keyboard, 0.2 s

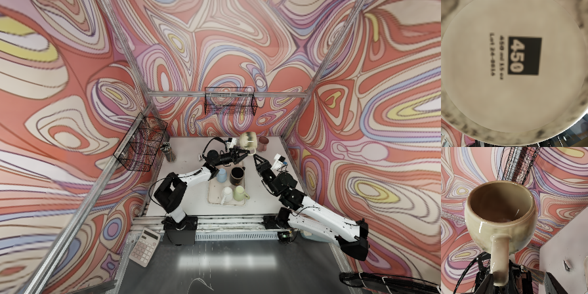R 192 542 372, -40 -6 92, 31 93 20, 46. L 149 531 397, 95 -30 11, -27 -94 -23, 16. Camera 903, 0 77 63, 100 -1 0

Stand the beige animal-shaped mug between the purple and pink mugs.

R> a8 r3 w15 q1 j1 x1 L> a1 w3 q1 x16
